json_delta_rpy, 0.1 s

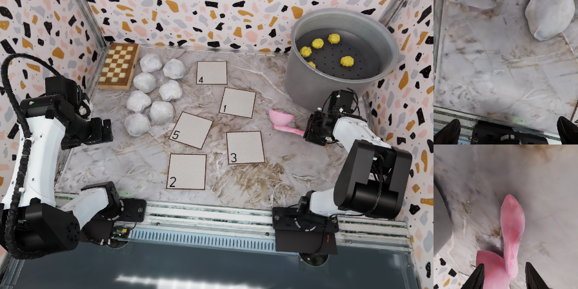R 302 -335 66, 44 10 -89, -87 27 -40, 40. L 173 347 170, 24 6 -97, 25 -97 0, 91. Camera -169 -36 844, 45 2 -89, 5 -100 0

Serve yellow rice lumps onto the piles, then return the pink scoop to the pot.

{"right": {"position": {"x": 5.3, "y": 0.1, "z": -6.0}, "rotation": {"roll": -0.4, "pitch": 0.0, "yaw": -0.1}, "grip": 0.44}, "left": {"grip": 1.00}}
